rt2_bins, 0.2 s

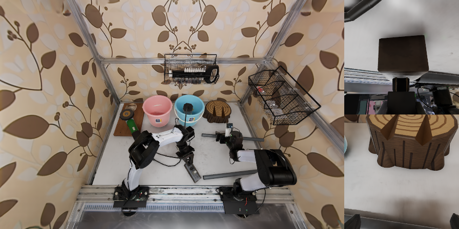R 371 -298 74, 89 2 -46, 3 -100 1, 93. L 156 -36 76, -52 -35 -78, 51 -86 5, 25. Camera -126 64 888, 63 1 -77, 0 -100 -1

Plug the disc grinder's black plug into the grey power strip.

0 128 128 128 128 128 128 0 128 128 128 128 128 128 255
